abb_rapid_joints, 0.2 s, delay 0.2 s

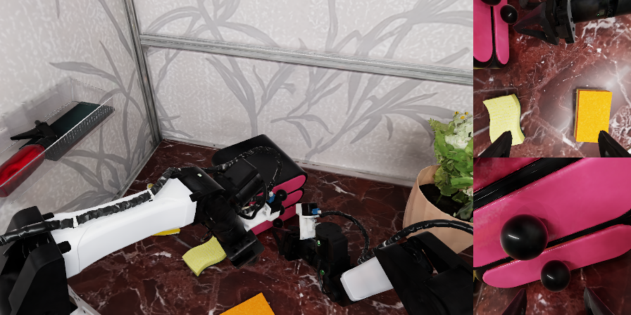R joints 36 129 56 52 -11 18, 417 41 37, 63 70 -34, 60 -72 -36, 52. L joints -33 83 68 -55 4 10, 264 116 160, 25 -25 -94, -70 -72 0, 76. Camera -110 29 760, 72 20 -66, 27 -96 0
T_ROB_R: MoveAbsJ [36.5,128.7,56.1,52.5,-10.9,18.4], vmax, fine, tool0;
T_ROB_R: g_MoveTo 51.8;
T_ROB_L: MoveAbsJ [-33.2,83.1,68.0,-54.6,3.9,10.0], vmax, fine, tool0;
T_ROB_L: g_MoveTo 75.6;

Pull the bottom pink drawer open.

T_ROB_R: MoveAbsJ [36.9,130.7,60.3,49.6,-10.3,18.6], vmax, fine, tool0;
T_ROB_R: g_MoveTo 52.3;
T_ROB_L: MoveAbsJ [-33.2,83.2,68.0,-54.6,3.9,10.0], vmax, fine, tool0;
T_ROB_L: g_MoveTo 76.4;
